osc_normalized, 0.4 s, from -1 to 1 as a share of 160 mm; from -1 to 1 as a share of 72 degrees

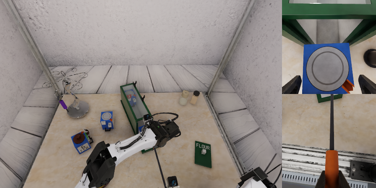R 22 -122 168, 55 7 -83, 10 -99 -2, 20. L 339 -69 111, 59 18 -79, 33 -94 3, 94. Camera -75 5 863, 69 -4 -72, -4 -100 2

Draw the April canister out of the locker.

[-0.002, -0.001, -0.002, -0.003, 0.001, 0.000, 1.00, -0.001, -0.001, -0.006, 0.002, 0.001, -0.004, -0.99]
